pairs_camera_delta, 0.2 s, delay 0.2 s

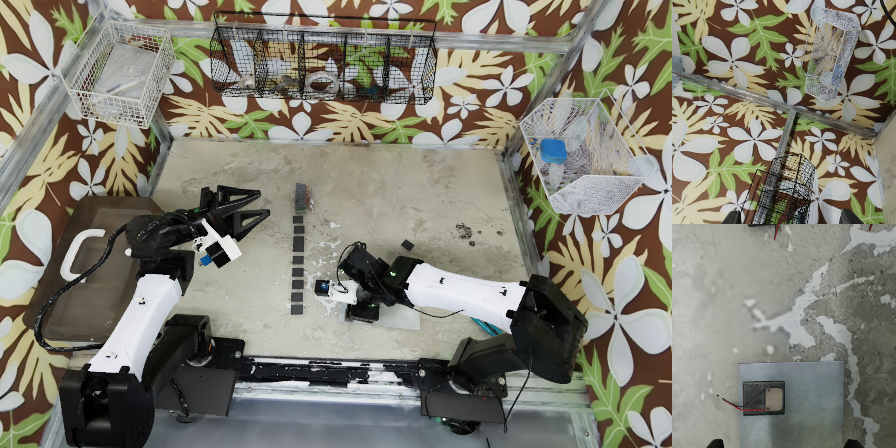R 39 190 880, -33 38 87, 11 -89 43, 52. L -142 -36 675, 96 -29 -1, 21 68 71, 43. Camera 926, 2 -52 -85

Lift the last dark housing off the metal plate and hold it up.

R: position x=-5 y=+1 z=+3 rotation rx=-0.4 ry=+0.8 rz=-0.5 grip=-9 | L: position x=+0 y=+0 z=+0 rotation rx=+0.0 ry=+0.0 rz=-0.1 grip=+1
